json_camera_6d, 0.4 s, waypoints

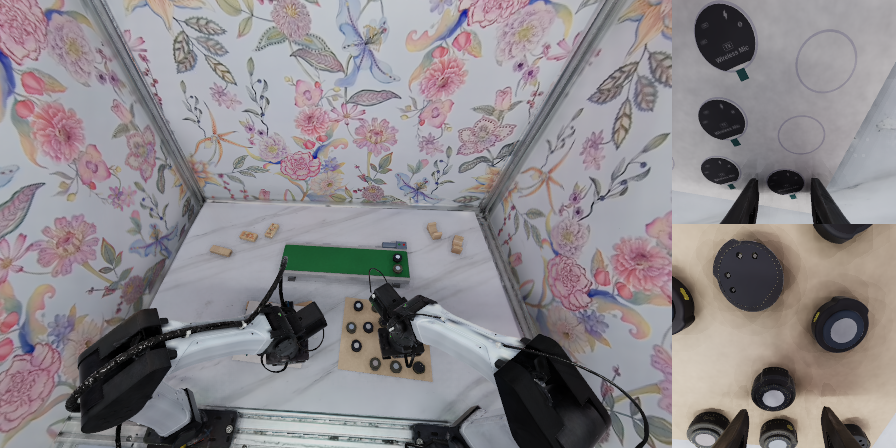R 159 335 739, 4 63 78, 100 -9 2, 49. L -118 348 744, 0 57 82, 99 -10 7, 37. Camera 809, -1 -65 -76
{"right": {"position": [0.159, 0.335, 0.739], "rotation": [-0.080, -0.772, 0.630, 0.996, -0.086, 0.020], "gripper": 0.049}, "left": {"position": [-0.118, 0.348, 0.744], "rotation": [-0.119, -0.813, 0.570, 0.993, -0.096, 0.071], "gripper": 0.037}}

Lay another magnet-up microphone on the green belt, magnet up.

{"right": {"position": [0.153, 0.324, 0.750], "rotation": [-0.033, -0.834, 0.550, 0.999, -0.031, 0.014], "gripper": 0.049}, "left": {"position": [-0.118, 0.349, 0.745], "rotation": [-0.119, -0.813, 0.571, 0.993, -0.095, 0.071], "gripper": 0.037}}
